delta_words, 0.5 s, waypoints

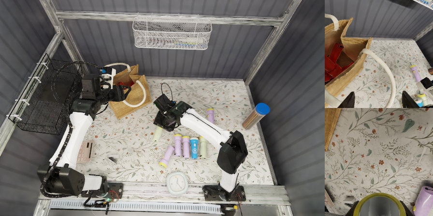R -7 812 399, -32 93 20, 88 37 -30, 45. L -180 651 508, 53 48 70, 84 -42 -34, 57. Camera 968, 0 85 53, 100 0 0

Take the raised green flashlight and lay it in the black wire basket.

R left 23 up 52 away 30 tipaway 4 ccw 8 tipleft 20 close 45 L right 37 near 69 tipnear 14 ccw 2 tipright 14 open 1
